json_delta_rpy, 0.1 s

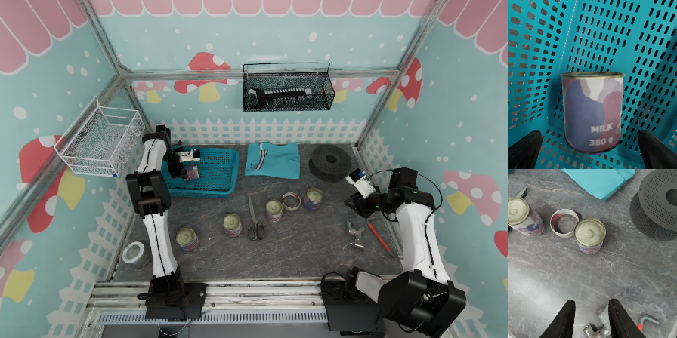R 264 -315 208, 51 36 -79, 57 -82 0, 29. L 509 359 92, 23 -20 -95, -95 -26 -17, 93. Camera -118 42 881, 62 -1 -79, -1 -100 1

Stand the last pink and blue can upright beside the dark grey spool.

{"right": {"grip": 0.32}, "left": {"position": {"x": 1.3, "y": -0.3, "z": -4.2}, "rotation": {"roll": 0.8, "pitch": 0.1, "yaw": -0.1}, "grip": 1.00}}
